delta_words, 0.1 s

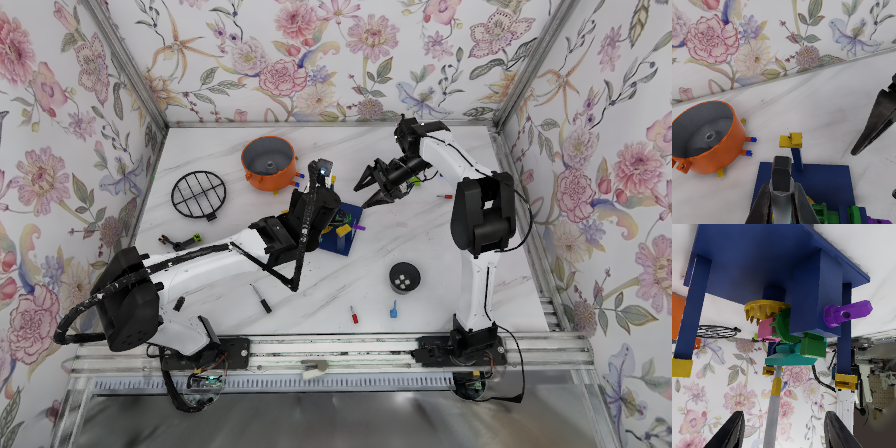R 71 753 516, -77 59 -23, 35 8 -93, 49. L -34 671 483, 13 38 92, 97 16 -20, 13. Camera 903, 0 87 50, 100 0 0

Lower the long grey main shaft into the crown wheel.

R left 1 down 2 near 5 tipnear 2 close 1 L left 2 up 19 away 8 tipaway 6 ccw 3 tipright 10 close 13
